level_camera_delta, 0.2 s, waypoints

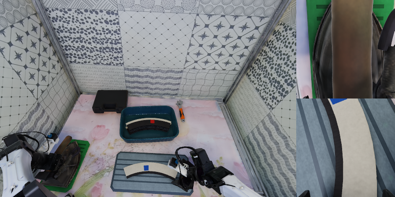R 157 775 220, -58 79 19, 37 5 93, 79. L -434 706 255, 2 96 29, 99 1 -11, 75. Camera 820, 2 72 69, 100 -2 0

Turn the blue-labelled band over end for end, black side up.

R488507517505504501499 L504505490494500498501
